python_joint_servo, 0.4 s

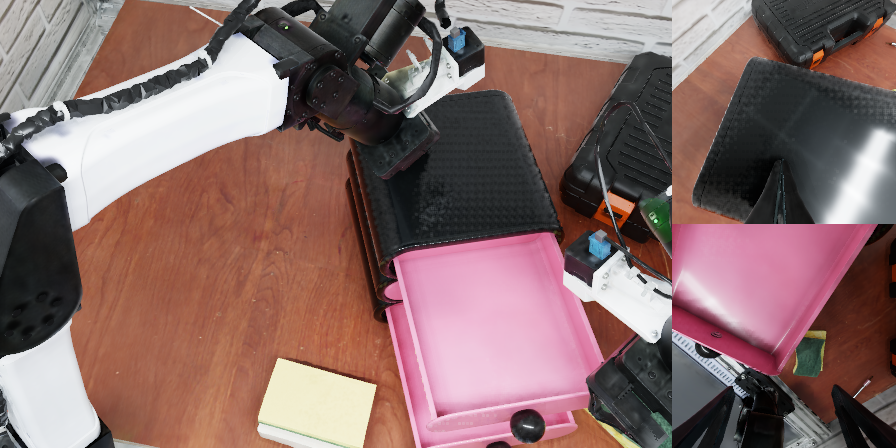R joints 36 63 67 -84 -1 -16, 149 -198 205, 12 11 -99, 77 -63 2, 90. L joints -33 101 88 -40 12 16, 368 16 201, 37 -50 -79, -80 -60 0, 0. Camera -101 24 766, 53 9 -84, 18 -98 1
right.servo_j([0.623, 1.095, 1.171, -1.473, -0.015, -0.273])
right.gripper.move(0.090)
left.servo_j([-0.582, 1.763, 1.539, -0.702, 0.202, 0.276])
left.gripper.move(0.000)

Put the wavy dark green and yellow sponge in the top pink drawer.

right.servo_j([0.335, 1.034, 0.992, -1.382, -0.076, -0.528])
right.gripper.move(0.091)
left.servo_j([-0.582, 1.779, 1.540, -0.729, 0.200, 0.278])
